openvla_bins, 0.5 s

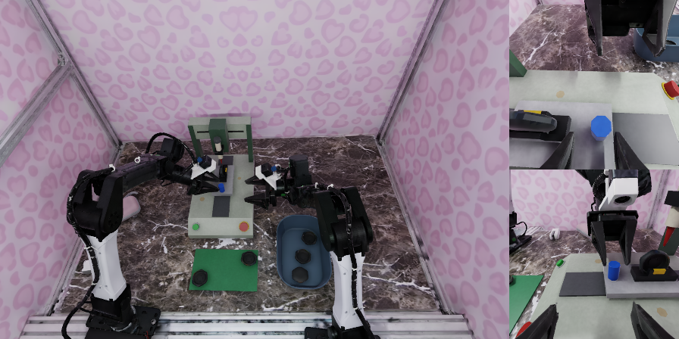R -19 69 933, -99 9 14, 2 -77 64, 67. L -135 52 977, 88 29 38, 2 78 -62, 39. Camera 898, -3 -62 -78

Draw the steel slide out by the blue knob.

128 128 128 128 128 128 182 133 132 132 127 128 127 108
